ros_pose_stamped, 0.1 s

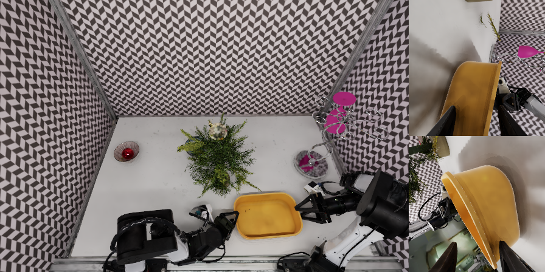R 176 -285 79, -4 89 -46, -27 -45 -85, 48. L 164 -41 55, 65 -68 -32, 27 -19 94, 49. Camera -95 52 881, 62 2 -78, 0 -100 -2
right_pose: {position: {x: 0.1756, y: -0.2845, z: 0.0791}, orientation: {x: -0.848, y: 0.106, z: 0.087, w: 0.512}}
right_gripper: {position: 0.0479}
left_pose: {position: {x: 0.1643, y: -0.0407, z: 0.0545}, orientation: {x: 0.746, y: 0.324, z: 0.201, w: 0.546}}
left_gripper: {position: 0.0493}

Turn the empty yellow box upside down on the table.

right_pose: {position: {x: 0.1940, y: -0.2858, z: 0.0645}, orientation: {x: -0.857, y: 0.022, z: 0.045, w: 0.513}}
right_gripper: {position: 0.0483}
left_pose: {position: {x: 0.1617, y: -0.0365, z: 0.0627}, orientation: {x: 0.753, y: 0.295, z: 0.163, w: 0.565}}
left_gripper: {position: 0.0481}
